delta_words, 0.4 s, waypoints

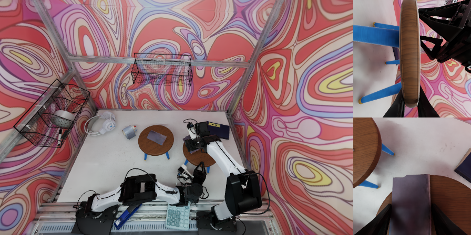R 119 762 478, -23 84 50, 90 0 43, 67. L 170 788 351, 34 1 94, 2 -100 0, 20. Camera 915, 3 74 67, 100 -4 0

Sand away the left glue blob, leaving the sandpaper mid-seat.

R right 11 up 1 near 2 tipnear 1 tipleft 1 close 10 L right 1 down 1 near 3 tipaway 0 close 10
